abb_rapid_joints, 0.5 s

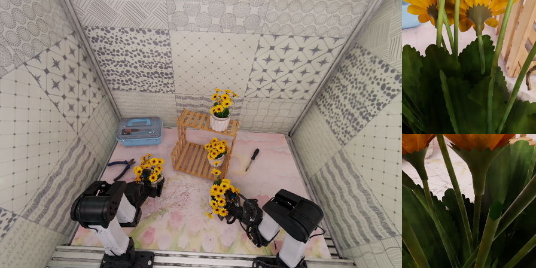R joints 39 107 9 80 -12 -4, 248 -60 48, 60 74 -32, 78 -63 0, 87. L joints 2 103 9 73 17 7, 341 269 45, 90 -26 -35, -27 -96 1, 89. Camera -59 39 857, 67 0 -75, 4 -100 3
T_ROB_R: MoveAbsJ [39.3,106.7,9.1,79.7,-11.6,-4.4], vmax, fine, tool0;
T_ROB_R: g_MoveTo 87.1;
T_ROB_L: MoveAbsJ [2.2,103.0,9.0,72.8,16.9,6.9], vmax, fine, tool0;
T_ROB_L: g_MoveTo 88.9;

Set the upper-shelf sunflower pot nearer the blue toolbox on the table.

T_ROB_R: MoveAbsJ [39.1,109.2,7.3,80.8,-11.9,-5.2], vmax, fine, tool0;
T_ROB_R: g_MoveTo 94.2;
T_ROB_L: MoveAbsJ [2.5,103.6,7.0,73.7,18.3,8.0], vmax, fine, tool0;
T_ROB_L: g_MoveTo 94.2;
